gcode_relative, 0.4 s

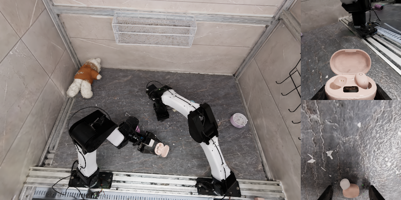R 363 -26 18, 3 -8 -100, -95 -31 0, 49. L 158 -5 62, -31 -93 -20, -92 35 -19, 59. Camera -84 40 869, 55 1 -83, 5 -100 3

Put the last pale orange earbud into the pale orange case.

T1 G91 G1 X0.6 Y0.3 Z0.6 A0.0 B-0.2 C0.1 S15.7
T2 G91 G1 X0.0 Y0.0 Z0.0 A0.0 B0.0 C0.0 S48.9
